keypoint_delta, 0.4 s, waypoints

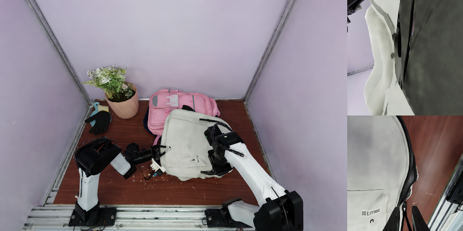R 191 734 303, 11 99 6, 24 3 -97, 14. L -42 778 418, 94 6 34, -17 94 30, 29. Camera 876, -1 77 64, 100 1 0

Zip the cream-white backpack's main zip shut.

R476496506486502487473502513 L505495497500467503490522520
